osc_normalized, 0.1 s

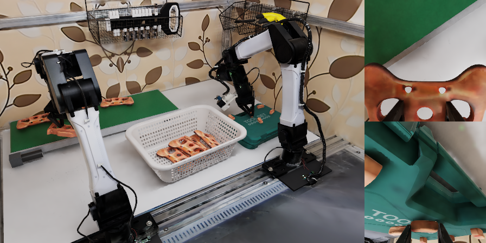R 251 -338 75, -27 -28 -92, 74 -68 -1, 30. L 419 322 123, 15 -2 -99, -57 -82 -7, 43. Camera -474 383 634, 74 -42 -52, -49 -87 -1

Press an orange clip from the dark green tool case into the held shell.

[0.000, 0.000, 0.000, 0.000, 0.000, 0.000, 1.00, -0.039, 0.075, -0.008, 0.009, 0.012, -0.060, 1.00]
